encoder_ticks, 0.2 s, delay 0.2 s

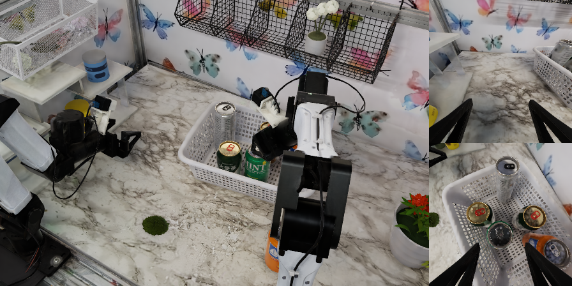R joints 19 116 103 -49 -27 -45, 440 -74 161, 24 58 -78, 94 -34 3, 76. L joints 3 83 11 57 7 0, 352 303 100, 96 -7 -26, -7 -100 4, 93. Camera -229 -328 823, 62 37 -69, 51 -86 0
2263,3371,3220,1493,1737,1540,76,2086,2996,2170,2699,2132,2045,93

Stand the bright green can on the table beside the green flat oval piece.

2263,3422,3271,1456,1695,1505,76,2086,2996,2170,2699,2132,2045,93
